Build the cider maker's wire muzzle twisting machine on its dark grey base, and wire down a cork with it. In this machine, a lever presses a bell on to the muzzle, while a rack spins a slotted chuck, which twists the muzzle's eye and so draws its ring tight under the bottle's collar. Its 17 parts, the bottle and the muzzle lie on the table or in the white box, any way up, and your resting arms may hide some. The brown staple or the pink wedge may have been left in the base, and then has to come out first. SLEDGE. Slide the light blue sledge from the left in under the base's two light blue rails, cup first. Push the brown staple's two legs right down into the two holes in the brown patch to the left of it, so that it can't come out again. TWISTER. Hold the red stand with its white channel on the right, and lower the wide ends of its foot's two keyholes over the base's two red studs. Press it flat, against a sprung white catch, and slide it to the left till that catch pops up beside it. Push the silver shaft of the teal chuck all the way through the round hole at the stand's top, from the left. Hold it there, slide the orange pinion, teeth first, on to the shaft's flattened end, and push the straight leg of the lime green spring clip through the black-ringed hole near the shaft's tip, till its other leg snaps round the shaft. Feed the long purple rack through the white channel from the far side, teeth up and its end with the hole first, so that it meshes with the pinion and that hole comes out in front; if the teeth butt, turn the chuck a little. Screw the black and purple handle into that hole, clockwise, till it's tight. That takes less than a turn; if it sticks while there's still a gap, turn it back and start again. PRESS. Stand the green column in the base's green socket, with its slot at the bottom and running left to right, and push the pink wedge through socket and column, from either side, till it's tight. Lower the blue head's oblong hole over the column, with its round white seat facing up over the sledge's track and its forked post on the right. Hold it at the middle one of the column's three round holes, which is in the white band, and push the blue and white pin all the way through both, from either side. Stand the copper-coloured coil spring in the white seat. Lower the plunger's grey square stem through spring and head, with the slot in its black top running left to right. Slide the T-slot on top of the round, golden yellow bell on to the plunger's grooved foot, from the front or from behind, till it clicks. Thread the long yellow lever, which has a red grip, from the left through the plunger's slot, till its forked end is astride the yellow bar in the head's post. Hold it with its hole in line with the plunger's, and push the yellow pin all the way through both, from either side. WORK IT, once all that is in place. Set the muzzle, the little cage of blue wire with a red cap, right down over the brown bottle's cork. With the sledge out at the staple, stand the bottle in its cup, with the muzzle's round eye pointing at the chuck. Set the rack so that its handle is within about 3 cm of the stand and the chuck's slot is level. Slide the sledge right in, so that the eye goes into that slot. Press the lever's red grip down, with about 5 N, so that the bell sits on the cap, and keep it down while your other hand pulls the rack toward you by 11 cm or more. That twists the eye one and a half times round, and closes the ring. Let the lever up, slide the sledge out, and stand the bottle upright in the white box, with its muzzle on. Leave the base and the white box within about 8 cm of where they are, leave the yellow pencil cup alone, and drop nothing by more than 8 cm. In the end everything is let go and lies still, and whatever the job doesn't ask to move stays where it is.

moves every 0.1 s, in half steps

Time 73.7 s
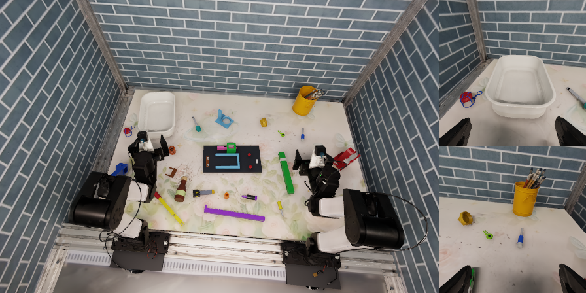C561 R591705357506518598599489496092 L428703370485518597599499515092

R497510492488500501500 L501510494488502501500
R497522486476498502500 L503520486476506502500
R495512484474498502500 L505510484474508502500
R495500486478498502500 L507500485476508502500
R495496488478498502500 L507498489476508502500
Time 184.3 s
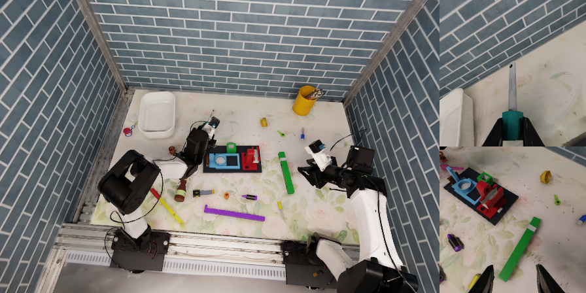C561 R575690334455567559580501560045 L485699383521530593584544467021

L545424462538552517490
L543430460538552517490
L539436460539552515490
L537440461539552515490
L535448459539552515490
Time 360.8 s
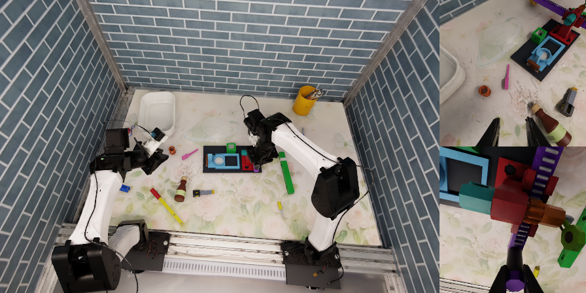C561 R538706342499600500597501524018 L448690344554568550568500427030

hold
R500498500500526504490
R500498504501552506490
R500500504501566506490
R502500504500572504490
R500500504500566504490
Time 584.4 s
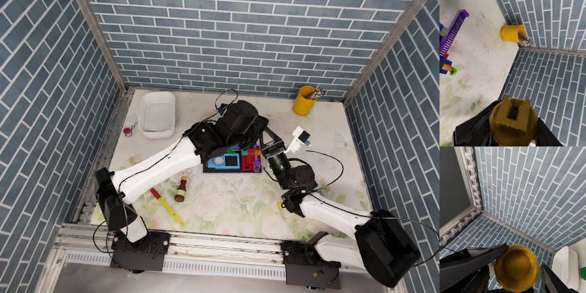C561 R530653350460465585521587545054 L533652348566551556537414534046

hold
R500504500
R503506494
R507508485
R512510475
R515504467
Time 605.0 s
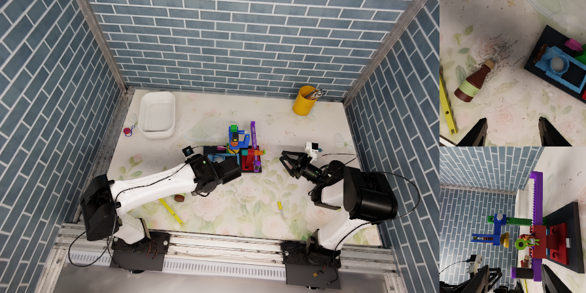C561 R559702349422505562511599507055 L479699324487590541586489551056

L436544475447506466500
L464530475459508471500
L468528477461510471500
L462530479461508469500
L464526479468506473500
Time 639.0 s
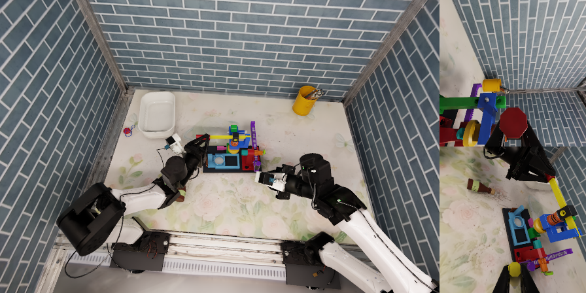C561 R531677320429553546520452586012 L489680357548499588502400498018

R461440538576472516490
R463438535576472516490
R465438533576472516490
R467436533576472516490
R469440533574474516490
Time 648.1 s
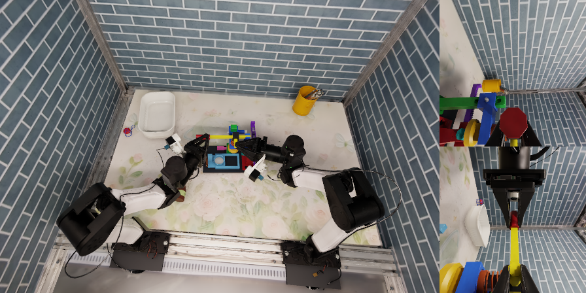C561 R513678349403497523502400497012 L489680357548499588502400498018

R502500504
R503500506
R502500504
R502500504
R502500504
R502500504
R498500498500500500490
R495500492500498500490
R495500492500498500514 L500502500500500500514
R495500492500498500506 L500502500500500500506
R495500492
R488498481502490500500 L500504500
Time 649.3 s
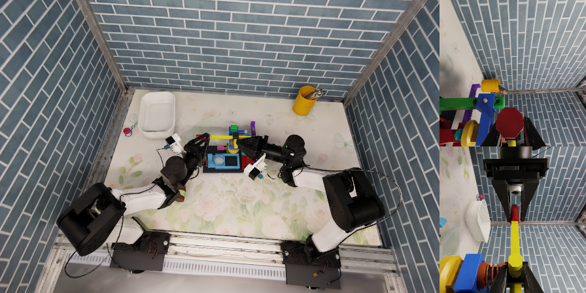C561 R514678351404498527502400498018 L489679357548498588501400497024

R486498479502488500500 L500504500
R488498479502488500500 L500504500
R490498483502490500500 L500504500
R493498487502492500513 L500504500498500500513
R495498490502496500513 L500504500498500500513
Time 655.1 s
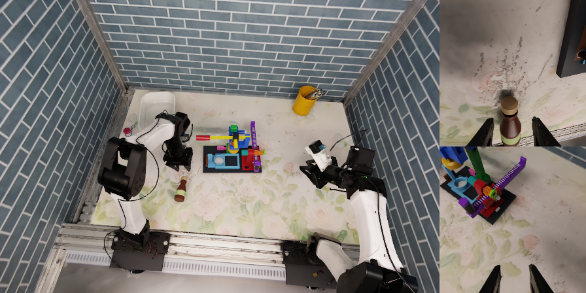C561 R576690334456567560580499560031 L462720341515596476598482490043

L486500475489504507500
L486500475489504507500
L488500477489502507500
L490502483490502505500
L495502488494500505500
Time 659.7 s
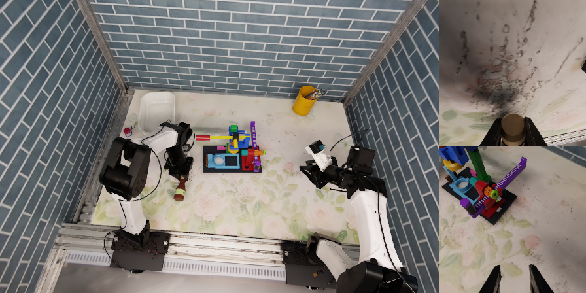C561 R576690334455567560580500560031 L462726335513595473598484489026

L487436517548500494490
L481446512554500495490
L481454514556500497490
L481460518558500497490
L484460523560498497490
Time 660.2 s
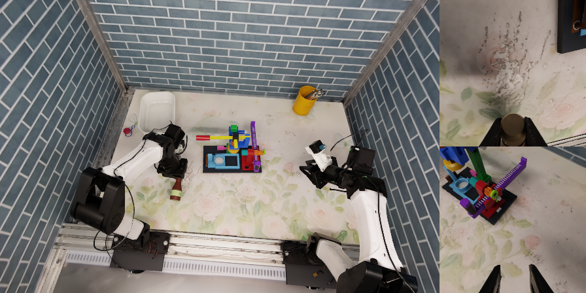C561 R576690334456567560580500560031 L459717332517599500597483483026

L486458527562498495490
L491456531564496494490
L497454534564494494490
L503452538566492494490
L512448541566492494490
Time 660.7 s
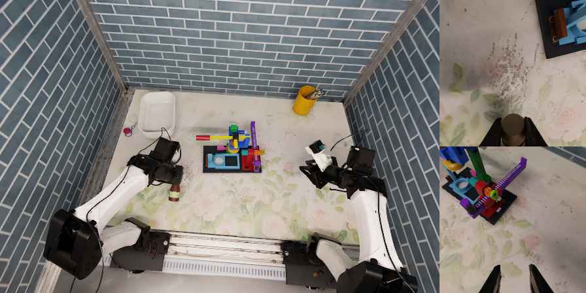C561 R576690334456567560580500560031 L458712331521593530596485478025

L520446542568490492490
L530442548565488490490
L539440551565486488490
L555434555565484486490
L567430554567482484490
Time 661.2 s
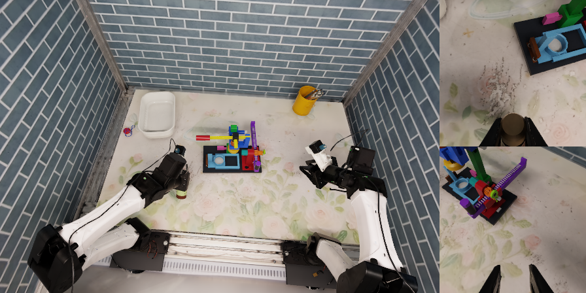C561 R576690334456567560580500560031 L466708332525580555595490471025

L577424554569482480490
L581422553568482478490
L557428551556480479490
L558426547554482477490
L564424541554484477490
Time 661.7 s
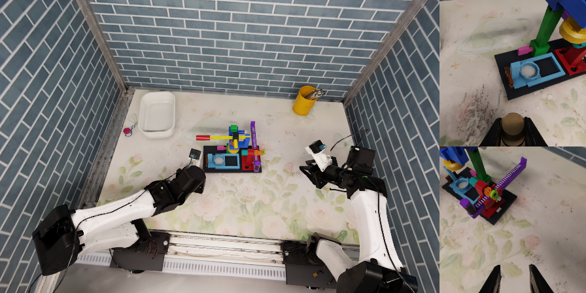C561 R576690334456567560580500560031 L480704335528562573595495468025

L571428536556488477490
L575430532554490477490
L562430539550488476490
L558430539548490478490
L544434544544490478490
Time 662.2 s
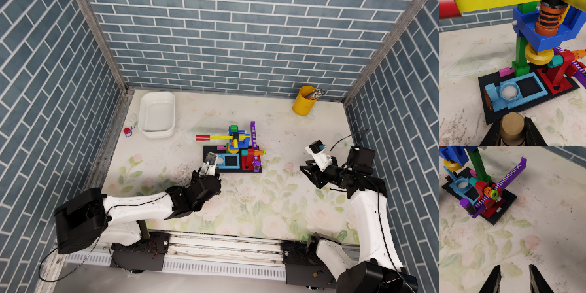C561 R576690334456567560580500560031 L494702337531546583594499465026

L536440547540490480490
L520442540532490481490
L510446541529490481490
L503448540525490482490
L500456542523490484490
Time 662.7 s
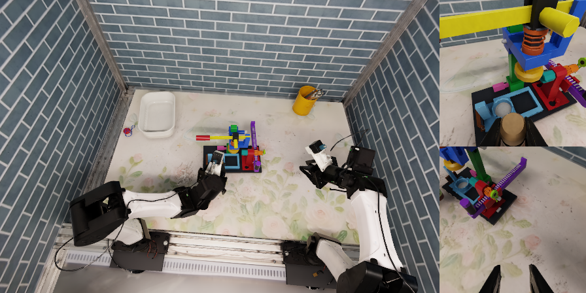C561 R576690334456567560580500560031 L499701342533536587593500464026

L497462536519490486490
L497462532519492486490
L497464532517492486490
L497466532517492486490
L497468532515494487490
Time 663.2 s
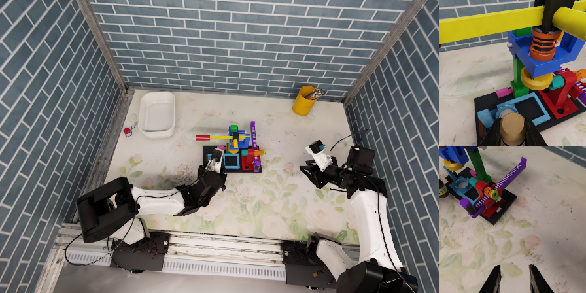C561 R576690334456567560580500560031 L498702346531534589594502466026

L498464526515494487490
L498462522515496487490
L500462518513496487490
L499464516513494487490
L497464514511494487490
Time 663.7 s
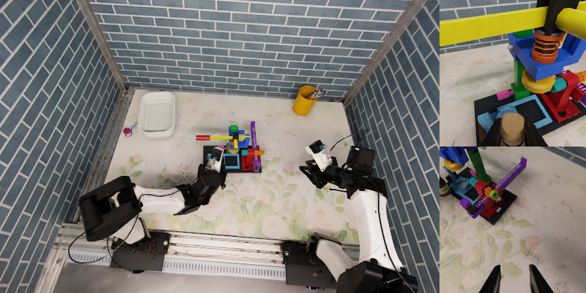C561 R576690334456567560580500560031 L499702347532533589594502466026

L497464514513494487490
L497466514511494487490
L497470512509494489490
L499478508507496491490
L498484504506496495490
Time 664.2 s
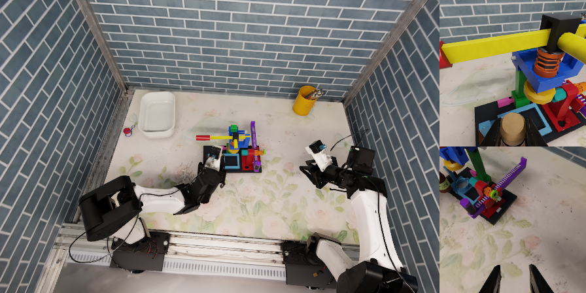C561 R576690334456567560580500560031 L499698348531527591595499468026

L498490502
L498496500
hold
hold
hold
L507496513504504498490
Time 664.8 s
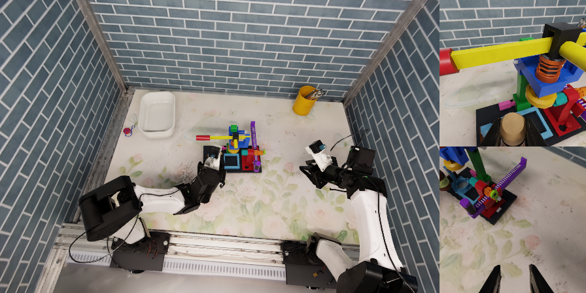C561 R576690334456567560580500560031 L498697349530525592595499469026

L513490529509504493490
L512496541511504493490
L514502541512504495490
L517496531510506495490
L518492525509506493490
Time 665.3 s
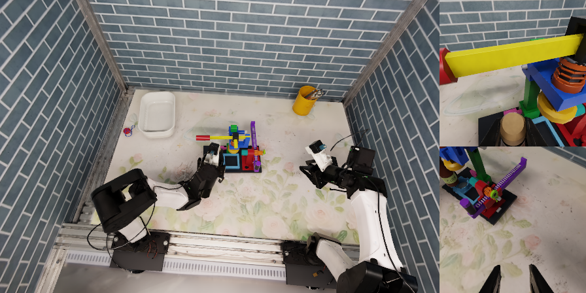C561 R576690334456567560580500560031 L497699355528522593596500471026

L518490523507506493490
L518494523507506493490
L517492517505506494490
L519494510503506494490
L519496508504506496490
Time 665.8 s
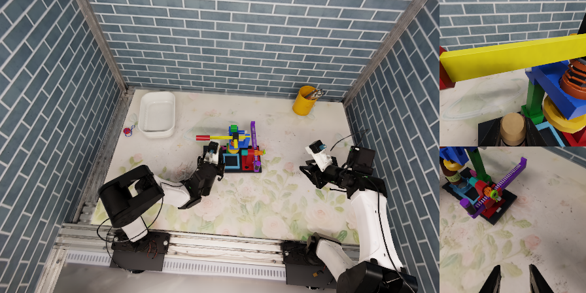C561 R576690334456567560580500560031 L497700358528519594596500472026

L517504507502506496490
L515508507
L515504507500506498490
L514498505
L514496505
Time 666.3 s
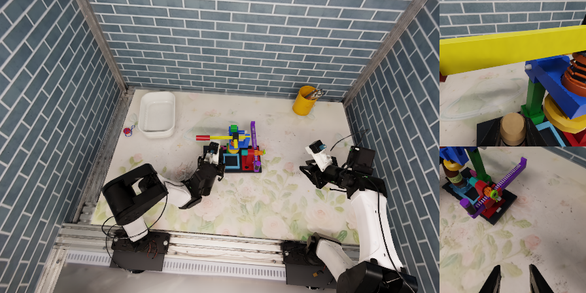C561 R576690334456567560580500560031 L497701358528518594596500471026

L514496503
L514496503
L514496505
L512496505
L508498503
L504502502
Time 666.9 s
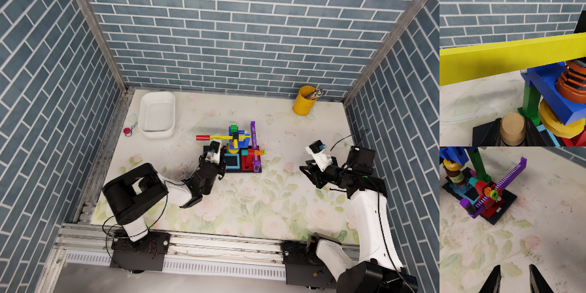C561 R576690334456567560580500560031 L499701359531518594595499469026

hold
hold
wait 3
L500500500
L500502498502500498490
L500504498
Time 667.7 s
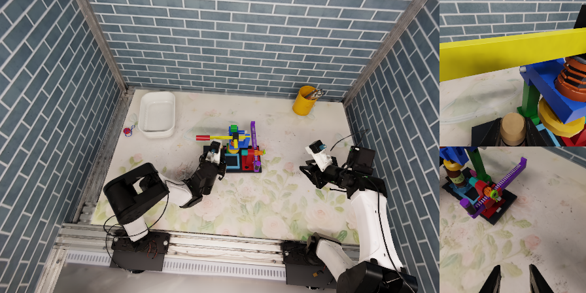C561 R576690334456567560580500560031 L499701359531518593595499469026

L500506498
L498506498
L498508498
L498508496
L496510496
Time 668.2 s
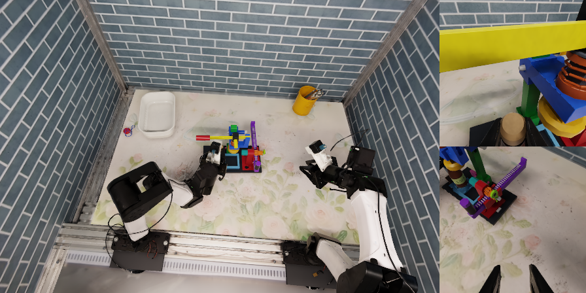C561 R576690334456567560580500560031 L499702359531517593595499469026

L496512496
L496514496
L496514496
L496512496
L494512495
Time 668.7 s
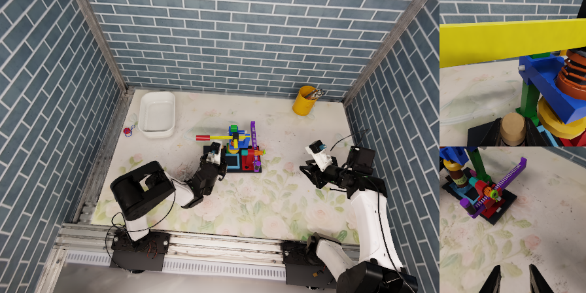C561 R576690334456567560580500560031 L500702360531516594595498469026

L494512495
L494512495
L494512495
L494512495
L494512495
L496512496
L496512496496500504490
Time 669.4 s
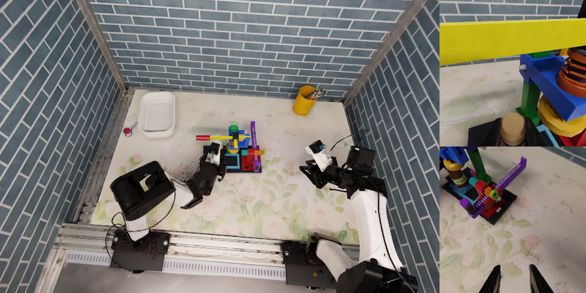C561 R576690334456567560580500560031 L499703359531515594595497469026

L498510498496500504490
L498510498496500504490
L498510498496500504490
L498510498496500504490
L498510498496500504490
L498510498496500504490
L498510498496500504490
L498510498496500504490
L498510498
L498506498495500506490
L498502498495500506490
L498494500497500506490
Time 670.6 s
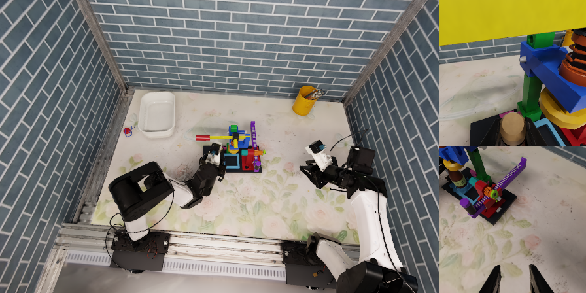C561 R576690334456567560580500560031 L499705359531520593595500468026

L502470502504500498490
L502466504506498495490
L503468506507498493490
L503468506507496493490
L503466508507496491490
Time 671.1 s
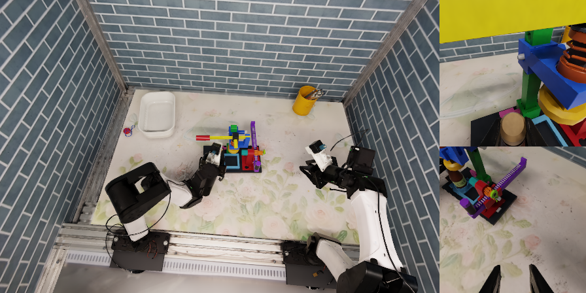C561 R576690334456567560580500560031 L499705358532522592594501467026

L503466508507496491490
L503466508509496491490
L503470506509496491490
L501472506509496491490
L501476506509496491490
L501480506507496491490
L501480506507496491490
L501480506507496491490
L501480506509498491490
L501480506509496491490
L501480506507498491490
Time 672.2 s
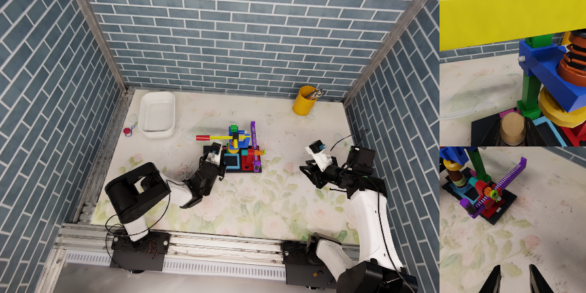C561 R576690334456567560580500560031 L499704358531522592595501468026

L502484504507498493490
L502484504505498494490
L502484504505498494490
L502484504505500494490
L502484504505500494490
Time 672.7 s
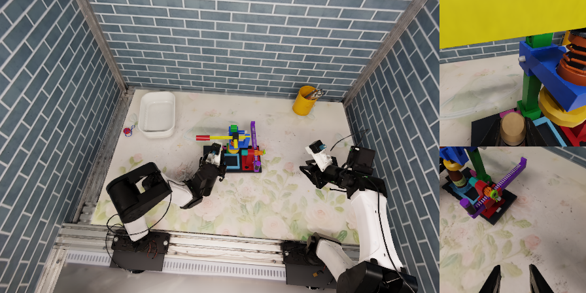C561 R576690334456567560580500560031 L499704358531521593595501468026

L502484504503500494490
L502484504504500496490
L502486504
L502486504
L502486504
L502486504
L502488504
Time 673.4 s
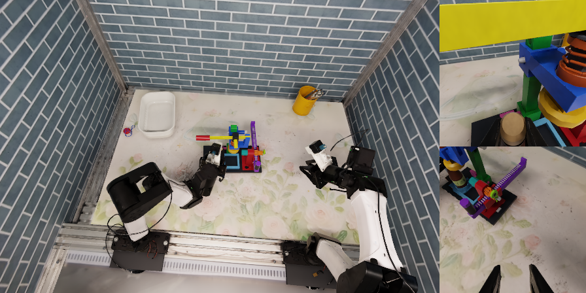C561 R576690334456567560580500560031 L499704358531520593595501468026

L502488504
L502490504
L502490504
L502492504
L502492502
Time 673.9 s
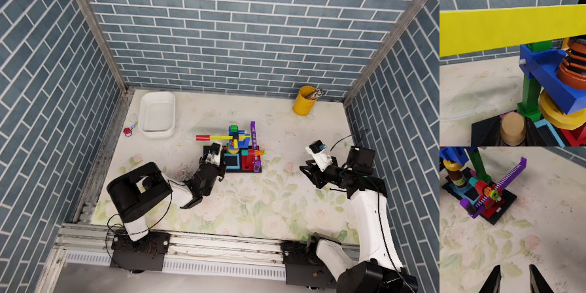C561 R576690334456567560580500560031 L499704359531519593595500468026

L502494502
L502494502
L502494502
L502496502
L502496500
L501514492496502504490
L498544482489504515490
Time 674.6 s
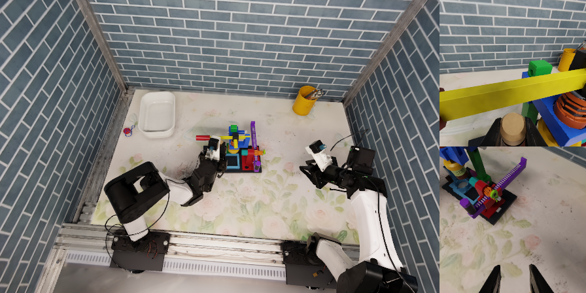C561 R576690334456567560580500560031 L500696361531511595595494470026

L499554484487504517490
L495554486487502517490
L495548488487502515490
L499538490491502511490
L501526494495502506490
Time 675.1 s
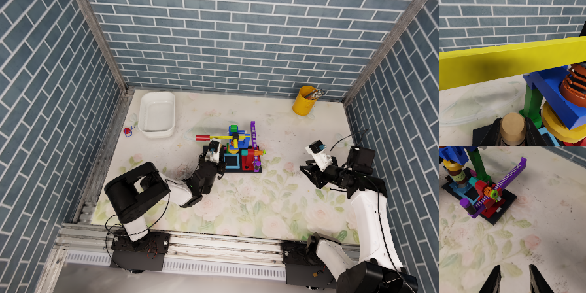C561 R576690334456567560580500560031 L498701360530517594595499470026

L502516496
L502506500
L502498500
hold
L502496502
L502492502
L502492502
L502494502
L502494502
L502492502
L502494502
L500494502
L500494502
L500494502
L500494502
L500494502
L500494502
L502494502
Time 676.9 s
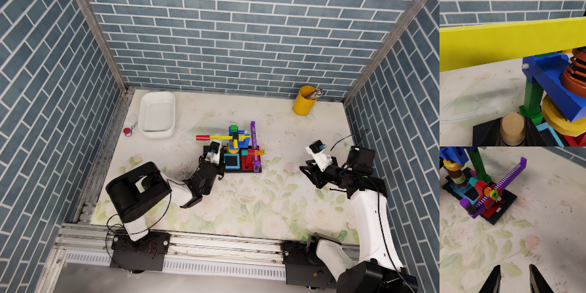C561 R576690334456567560580500560031 L498703359530518594595500469026

L502494500
L506496497
L508498495
L506498495
L508498495
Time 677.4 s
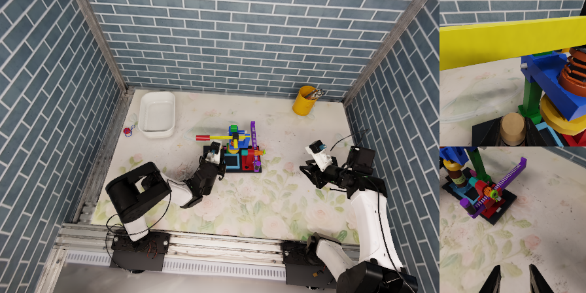C561 R576690334456567560580500560031 L499703359531519593595500469026

L506496497
L504496500
L502496502
L502496502
L502496500
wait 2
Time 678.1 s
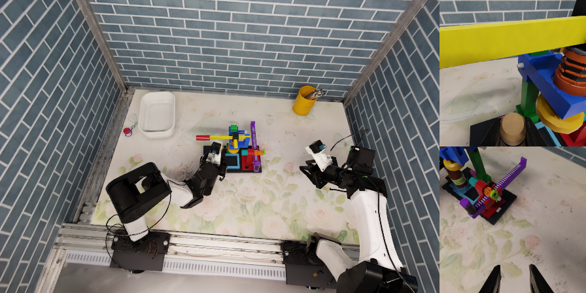C561 R576690334456567560580500560031 L500702359531519593595500468026

L498498502
L498498502
hold
hold
hold
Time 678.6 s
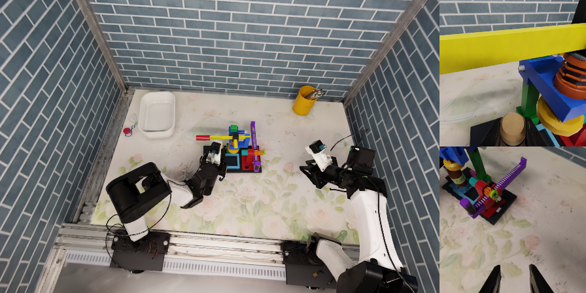C561 R576690334456567560580500560031 L499702359531517594595499469026

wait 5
L496502502498500500490
L492504505
L492506505
L496508500
L498512500
L498516502496500502490
L498514502
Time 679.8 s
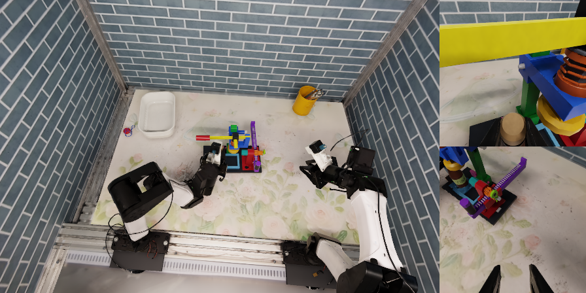C561 R576690334456567560580500560031 L500703359531518594595498469026

L498512500
L496512500
L496512500
L496512500
L496512500
L496512500
L496512500
L498512500
L498512500
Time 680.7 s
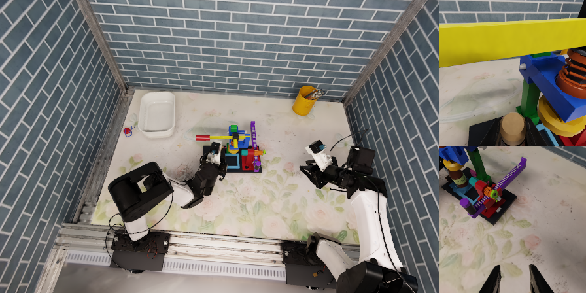C561 R576690334456567560580500560031 L499703359530518594595497470026

L498510500
L498510500
L498510500
L496508498
L496506498
L496506498
L496504496
L494504497
L494504497
L494504497
L492504495
L492506495
L492506495
L494508495
L494510495
L494512495
L494514495
L495516494
L496518496
L496516496
L495516494
L495516494
L495516494
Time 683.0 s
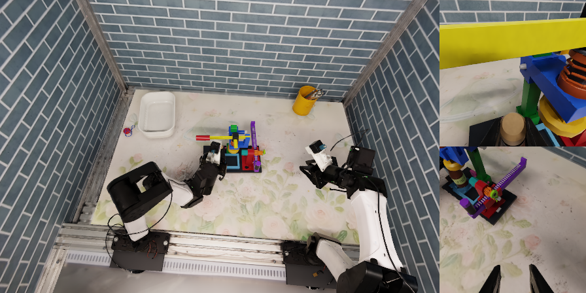C561 R576690334456567560580500560031 L499703359531518593595497469026

L496516496
L496516496
L496516496
L498516496
L498516496499502506490
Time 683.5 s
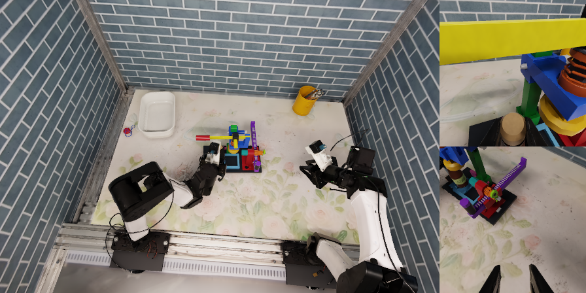C561 R576690334456567560580500560031 L499703359531517594595496469026

L498516498497500506490
L498514498497500506490
L500514498497500506490
L498514498497500506490
L500514498497500506490
L498514498497500506490
L500512498497500506490
L500512498
L500512498497500506490
L500510498
L500512498
L500512498
L500512498
L500512498
L500512498
L500512498
L500508498
L498506498
L500502498
L500500498
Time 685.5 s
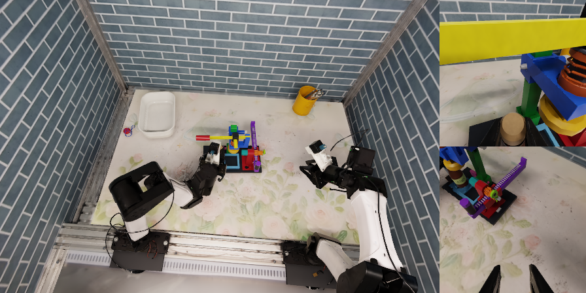C561 R576690334456567560580500560031 L499703359531517594595497469026

L498498498
L498496498
L498494496
L496494496
L496494496
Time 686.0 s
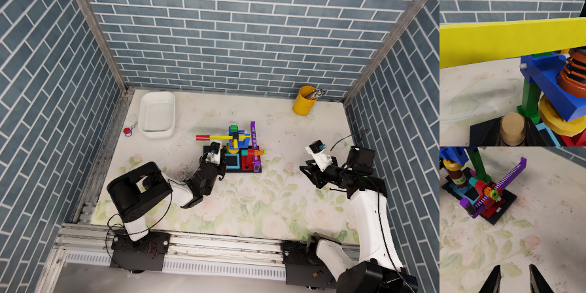C561 R576690334456567560580500560031 L499703359530519593595499469026

L498494496
L498490498
L498474502505498492490
L496470502507498489490
L496472502507498491490
L496472502507498491490
